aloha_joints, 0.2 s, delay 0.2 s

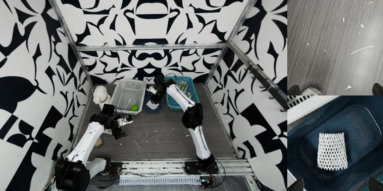R joints 28 137 136 -71 -5 -23, 470 -38 128, 25 23 -94, 79 -62 6, 88. L joints -9 66 53 -60 25 57, 209 194 144, 17 -47 -87, -94 -33 0, 91. Camera -127 63 907, 63 0 -78, -1 -100 0
[-0.161, 1.144, 0.918, -1.040, 0.437, 0.997, 0.99, 0.494, 2.386, 2.382, -1.237, -0.079, -0.408, 0.96]

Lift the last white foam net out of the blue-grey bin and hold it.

[-0.161, 1.144, 0.918, -1.040, 0.437, 0.997, 1.00, 0.495, 2.464, 2.425, -1.259, -0.101, -0.403, 0.97]
